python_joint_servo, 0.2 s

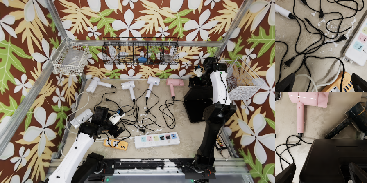R joints -9 128 145 -88 -4 -13, 474 -360 215, 30 3 -95, 9 -100 0, 95. L joints -17 51 43 -48 21 26, 210 181 155, 39 -48 -78, -77 -64 1, 95. Camera -108 68 887, 62 -1 -78, -1 -100 0
right.servo_j([-0.151, 2.234, 2.526, -1.543, -0.066, -0.228])
right.gripper.move(0.095)
left.servo_j([-0.290, 0.891, 0.757, -0.837, 0.363, 0.456])
left.gripper.move(0.095)

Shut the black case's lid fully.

right.servo_j([-0.150, 2.243, 2.527, -1.543, -0.061, -0.221])
right.gripper.move(0.096)
left.gripper.move(0.096)
